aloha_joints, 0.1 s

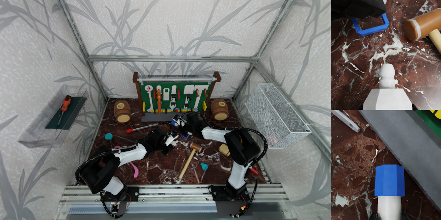R joints 29 108 59 8 -10 -25, 411 -40 67, 56 52 -65, 78 -58 21, 22. L joints -42 86 40 4 13 10, 259 15 79, 36 -64 -68, -85 -52 4, 38. Camera -116 67 883, 64 -1 -77, -1 -100 1
[-0.725, 1.505, 0.690, 0.065, 0.231, 0.168, 0.41, 0.500, 1.882, 1.037, 0.131, -0.176, -0.430, 0.23]

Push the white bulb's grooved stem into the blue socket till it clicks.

[-0.626, 1.479, 0.729, -0.102, 0.504, 0.415, 0.00, 0.450, 1.750, 0.945, 0.075, -0.338, -0.654, 0.00]
